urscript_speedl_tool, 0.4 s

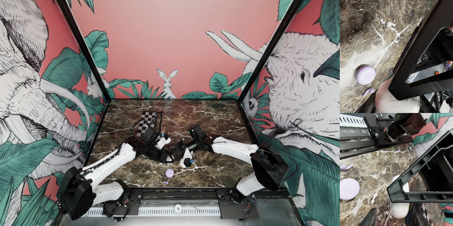R 28 732 291, -84 46 -28, -54 -71 45, 44. L -1 726 269, 69 72 -10, 65 -68 -35, 49. Camera 880, 1 77 63, 100 -1 0

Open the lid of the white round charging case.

speedl(in_tool([0.002, 0.002, 0.002, 0.01, -0.01, 0.00]), a=5) # right
rq_move(178) # right
speedl(in_tool([-0.001, -0.003, 0.000, 0.01, -0.01, -0.01]), a=5) # left
rq_move(235) # left
